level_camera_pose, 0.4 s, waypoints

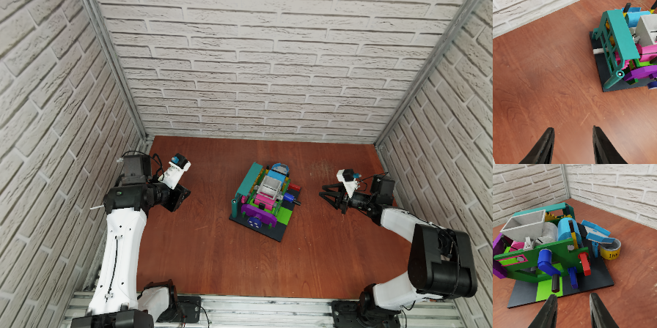R 306 750 465, -83 29 48, 53 16 83, 33. L -173 653 399, 37 73 57, 83 0 -55, 38. Camera 905, 3 79 61, 100 -4 0
R576687366417529548553516583033 L457663350537573557583500445038

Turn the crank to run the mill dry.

R593669357441550563575505566034 L457663350538573557583500445039
